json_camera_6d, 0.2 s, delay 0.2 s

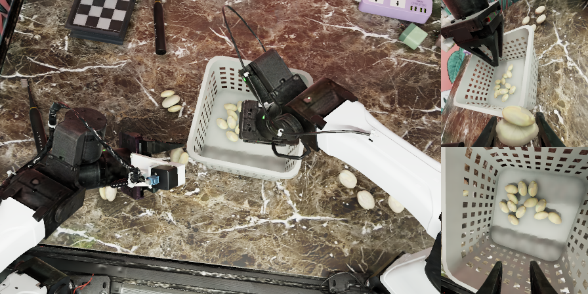R 62 -33 807, -26 7 96, 96 11 25, 29. L -78 20 757, 81 -10 58, -1 98 19, 40. Camera 883, -1 -33 -94
{"right": {"position": [0.062, -0.033, 0.807], "rotation": [0.089, -0.991, 0.098, 0.962, 0.111, 0.250], "gripper": 0.029}, "left": {"position": [-0.078, 0.020, 0.757], "rotation": [0.585, 0.164, -0.794, -0.011, 0.981, 0.195], "gripper": 0.040}}

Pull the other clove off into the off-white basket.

{"right": {"position": [0.024, -0.008, 0.752], "rotation": [0.009, -1.000, -0.025, 0.881, -0.004, 0.472], "gripper": 0.029}, "left": {"position": [-0.079, 0.020, 0.757], "rotation": [0.585, 0.162, -0.795, -0.010, 0.981, 0.192], "gripper": 0.000}}
